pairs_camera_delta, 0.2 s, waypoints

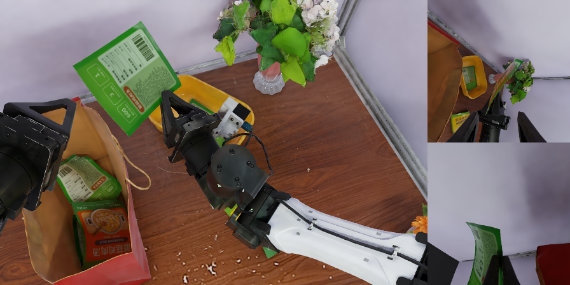R -74 -70 561, -52 -81 29, -31 49 81, 7. L -182 -23 413, 20 -55 81, 45 -68 -58, 46. Camera 774, -1 -46 -89

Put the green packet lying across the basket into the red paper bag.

R: position x=-10 y=-6 z=-18 rotation rx=+1.9 ry=-2.7 rz=+2.0 grip=-7 | L: position x=+0 y=+0 z=+3 grip=+1
